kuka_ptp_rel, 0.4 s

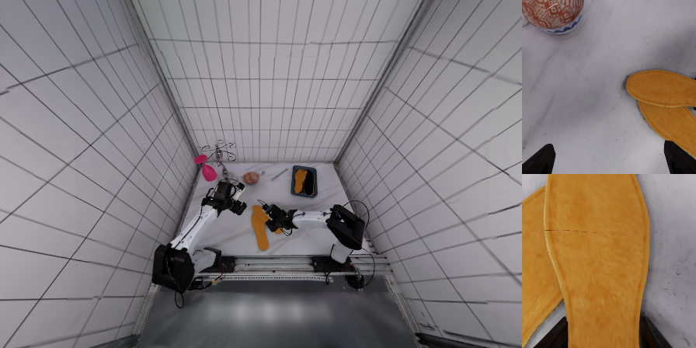R joints 57 101 51 -14 6 13, 223 3 14, 33 30 -89, 67 -74 0, 59. L joints -15 67 49 -39 12 17, 281 193 147, 46 -34 -82, -59 -81 1, 93. Camera -130 70 888, 64 -1 -76, -1 -100 0

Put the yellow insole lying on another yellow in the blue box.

R: PTP_REL {A1 -0.07, A2 -1.27, A3 0.79, A4 -2.00, A5 -0.13, A6 -0.33}
R: GRIP(18.7)
L: GRIP(93.6)
